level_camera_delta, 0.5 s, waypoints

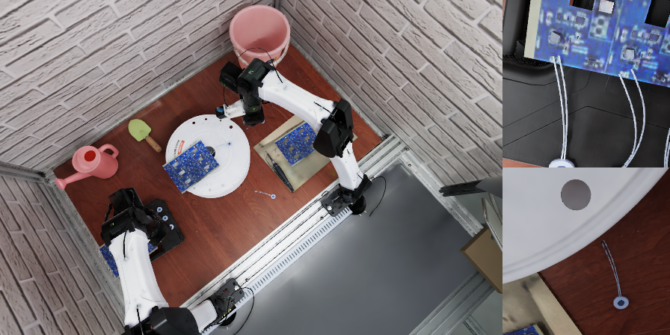R 1 786 353, -3 100 -3, -17 2 98, 36. L -295 808 -20, -5 100 -6, -77 0 64, 36. Camera 918, 0 98 22, 100 0 0

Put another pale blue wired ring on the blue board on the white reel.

R542558548503519496499 L500500500500500500499
